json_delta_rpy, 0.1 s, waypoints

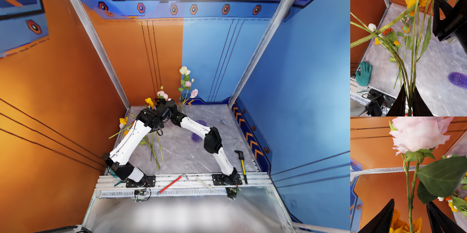R 476 196 315, 73 68 -5, -8 2 -100, 64. L 268 192 300, 48 20 -85, 37 -93 -1, 11. Camera -133 59 878, 64 -1 -77, -2 -100 -1

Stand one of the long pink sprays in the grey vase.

{"right": {"position": {"x": -0.3, "y": 1.0, "z": 3.7}, "rotation": {"roll": 0.7, "pitch": -0.4, "yaw": 0.1}, "grip": 0.67}, "left": {"position": {"x": 0.0, "y": 0.0, "z": -0.1}, "rotation": {"roll": 0.0, "pitch": 0.1, "yaw": -0.1}, "grip": 0.00}}
